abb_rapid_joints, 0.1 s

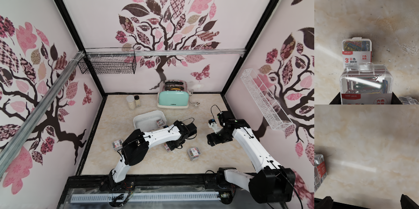R joints 1 67 54 -70 -2 -13, 200 -294 133, 12 3 -99, 25 -97 0, 85. L joints -62 119 99 -70 -9 -94, 203 -37 85, 14 9 -99, 52 -86 0, 49. Camera -128 62 886, 65 0 -76, -2 -100 -1
T_ROB_R: MoveAbsJ [1.2,67.2,54.4,-70.2,-1.7,-13.2], vmax, fine, tool0;
T_ROB_R: g_MoveTo 84.9;
T_ROB_L: MoveAbsJ [-62.1,119.2,99.0,-70.3,-8.8,-94.2], vmax, fine, tool0;
T_ROB_L: g_MoveTo 48.8;

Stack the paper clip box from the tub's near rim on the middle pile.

T_ROB_R: g_MoveTo 85.1;
T_ROB_L: MoveAbsJ [-62.1,118.9,98.4,-69.9,-8.7,-93.8], vmax, fine, tool0;
T_ROB_L: g_MoveTo 37.4;
